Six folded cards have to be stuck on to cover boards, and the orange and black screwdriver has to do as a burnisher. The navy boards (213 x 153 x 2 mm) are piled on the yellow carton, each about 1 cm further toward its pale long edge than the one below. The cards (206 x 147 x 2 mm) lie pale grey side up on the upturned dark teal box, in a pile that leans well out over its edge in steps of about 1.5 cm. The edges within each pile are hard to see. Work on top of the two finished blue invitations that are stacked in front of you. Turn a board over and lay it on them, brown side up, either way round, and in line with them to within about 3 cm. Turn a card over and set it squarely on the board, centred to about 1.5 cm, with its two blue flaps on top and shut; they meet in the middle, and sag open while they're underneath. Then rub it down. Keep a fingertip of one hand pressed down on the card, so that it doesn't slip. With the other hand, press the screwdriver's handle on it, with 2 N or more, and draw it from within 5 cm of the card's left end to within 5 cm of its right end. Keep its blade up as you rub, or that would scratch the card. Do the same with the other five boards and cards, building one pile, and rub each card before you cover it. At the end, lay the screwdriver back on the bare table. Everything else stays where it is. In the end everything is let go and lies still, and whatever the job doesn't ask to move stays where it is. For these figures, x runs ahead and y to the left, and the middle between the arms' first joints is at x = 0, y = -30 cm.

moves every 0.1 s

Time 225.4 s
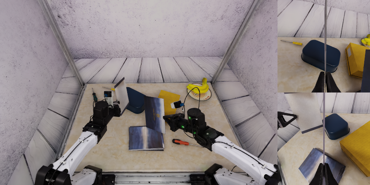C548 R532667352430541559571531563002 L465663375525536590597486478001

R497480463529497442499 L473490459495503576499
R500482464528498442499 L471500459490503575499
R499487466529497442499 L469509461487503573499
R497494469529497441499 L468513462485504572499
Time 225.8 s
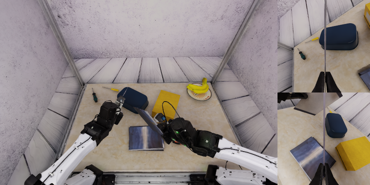C548 R522660335447556563562475574002 L462663364501553585581549468001

R493508474530497440499 L471513466486504566499
R488516478532497441499 L475511471487505560499
R486527485530497447499 L480506477490505550499
R484533491528496454499 L483500482494504541499
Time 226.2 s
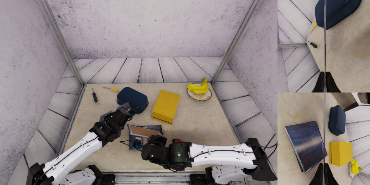C548 R510672324474563574523430568002 L459671355477559577539578451001

R489531499521498467499 L488492489498503528499
R491525502516499479499 L492489493501502518499
R497512505511500490499 L493487497502500509499
R500505505509500496499 L494486499503499505499
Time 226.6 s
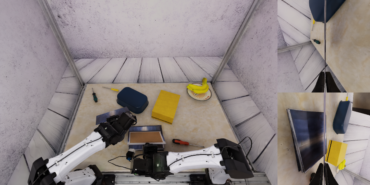C548 R507685322488560579501420560002 L458672353470557577522582447001

R503499504507501498499 L494486500503498502499
R505500504506501498499 L495486501503499501499
R504498503505501498499 L496486501504499500499
R504496503505501498499 L496487501504499500499
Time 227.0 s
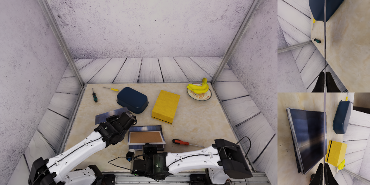C548 R507687323488558580501419559002 L457671353469556577520583447001

R504495503505501498499 L496488501503498500499
R504494503505501499499 L497490500503499500499
R504494502505501499499 L498494500
R504494502505501499499 L498499499
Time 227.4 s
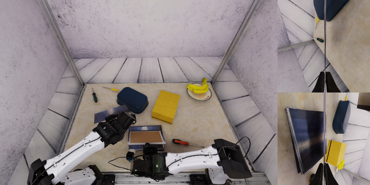C548 R507686323488557581500418558002 L456668353468554578521584450001

R503495502504501499499
R503496502 L500503500
R503498501 L500503500
R503499500 L500503500
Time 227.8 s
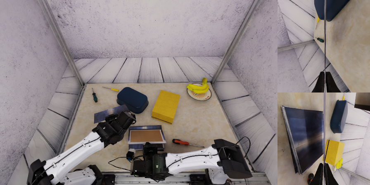C548 R507685323489555583500416555002 L456668353468554578520584451001

L500503500
L500503500
L500503500
L500503500
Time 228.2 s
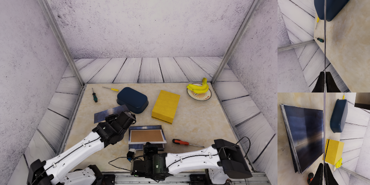C548 R508685323490555583500416555002 L456668353468554578520584450001

L501503500
L501502500
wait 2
R498501500
R496502501500499502499
R494507502500499503499
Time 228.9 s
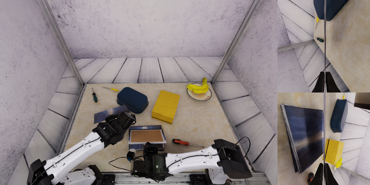C548 R508686323490555583500416555002 L456668353468554578520584450001

R492511503500499504499
R490516504500499504499
R488522506500499503499
R488528506500499502514
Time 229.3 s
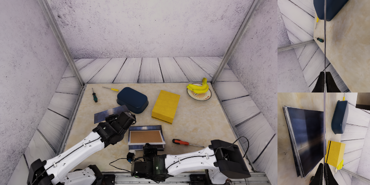C548 R507690324488553584501415553003 L456668353468554578520584450001

R488532507499499502513
R490536507497500502510
R491534508497500502500
R492530506497499501500
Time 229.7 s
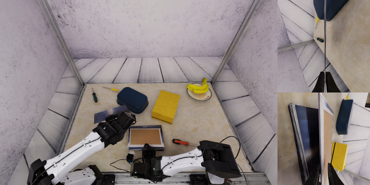C548 R506699325489552584501415553014 L456668353468554578520584450001

R494526505497499500500
R498519503497500499500
R501514501497501499500
R503510494497502499500
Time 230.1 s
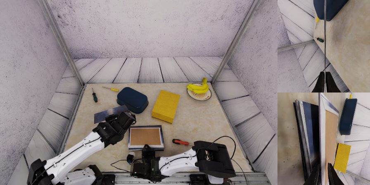C548 R506704326490553584500415553014 L456668353468554578520584450001

R504509488497502499500
R503512478491499498500
R498513469485494498500
R508506472473491500500
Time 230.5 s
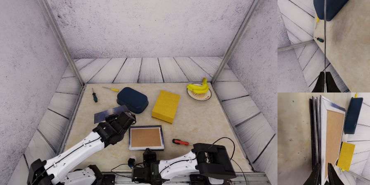C548 R508706321490556582497417556014 L456668353468554578520584450001

R520497477462489503500
R536485489457488508540 L499500499
R543481498455488511540 L499500499499499499499
R545488502458486512524 L501502494
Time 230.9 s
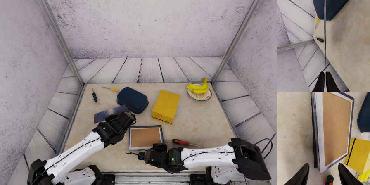C548 R521699323479581555503444583053 L456668353468554578521584450001

R543494500461484513500 L503503488
R539498498466483515500 L517502476500504498499
R535498497470483518500 L528501467501507497499
R530497496475483521500 L544501457502513495499
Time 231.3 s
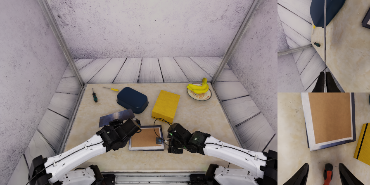C548 R538698330469589533509468594055 L464670347475556579520583448001

R527496497479484523500 L553500452503516494499
R526497499483487524500 L562505453502517496499
R526498503487490525500 L566509457502515497499
R523503502488494523500 L563515471503509499499
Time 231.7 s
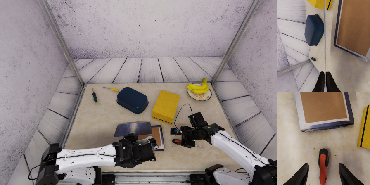C548 R556700337454587518517489598055 L489676329499558581507581442001

R519507501489496521500 L558519482505504500499
R510506498492497517500 L543520495506500500499
R505503498494498515500 L532518502506498500499
R497498497497497512500 L516512504505498499499
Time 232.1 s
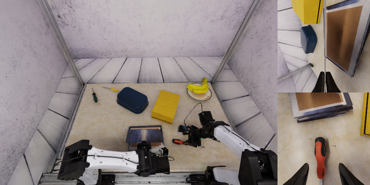C548 R565704339447584512521499598055 L502687325498557582502582443001

R492495496499496511500 L508507504505499499499
R489493496500496509500 L502502504505500500499
R490493496500497509500 L498502503505500502499
R490493497499497509500 L496501503504500503499
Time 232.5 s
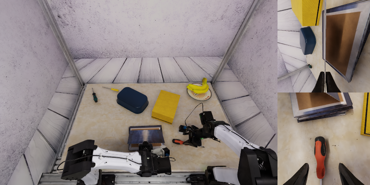C548 R565704339446583511520500598055 L503689326499557582505582443001

R490493497499497509500 L496499502504500503499
R492494497499498508500 L496497502504500503499
R494495498500499506500 L497496502504500503499
R495496499500499504500 L496497502504500503499
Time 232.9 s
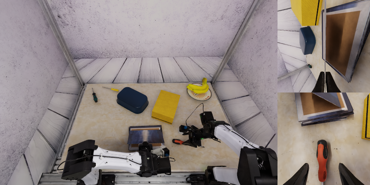C548 R563703338441580510518501598055 L503690326499556583505583444001

R497498500 L496497502504500504499
L497497502503500503499
L498498502502500503499
L498498501
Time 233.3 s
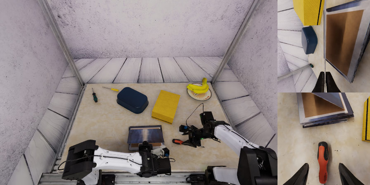C548 R562703338439579509517502598055 L503689326498554584504584446001

L498499501
hold
hold
hold
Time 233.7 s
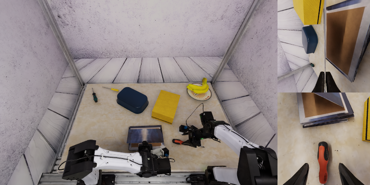C548 R562703338439579509517502598055 L502689326497554584503584446001

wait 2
R499501507502502499500 L502501500500500499499
R497503513504503499500 L503502499500499498499
R491510515505503500500 L506507499500499497499
R486517515505502500500 L510511498500498496499
R483524507502501499500 L513518499500499495499
